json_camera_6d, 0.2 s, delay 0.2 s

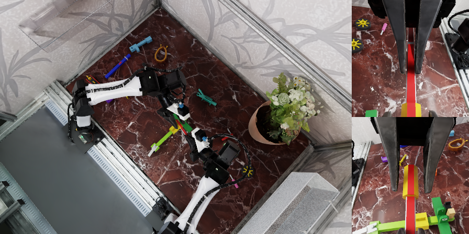R 50 80 935, -62 -59 51, 78 -54 33, 9. L 13 27 941, 43 84 34, -77 54 -35, 32. Camera 1166, 0 -21 -98
{"right": {"position": [0.050, 0.080, 0.935], "rotation": [-0.082, -0.599, -0.797, 0.776, -0.540, 0.325], "gripper": 0.009}, "left": {"position": [0.013, 0.027, 0.941], "rotation": [0.476, 0.105, -0.873, -0.766, 0.537, -0.353], "gripper": 0.032}}

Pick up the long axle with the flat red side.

{"right": {"position": [0.050, 0.080, 0.935], "rotation": [-0.083, -0.600, -0.796, 0.775, -0.541, 0.326], "gripper": 0.000}, "left": {"position": [0.011, 0.026, 0.935], "rotation": [0.466, 0.105, -0.878, -0.770, 0.538, -0.344], "gripper": 0.032}}
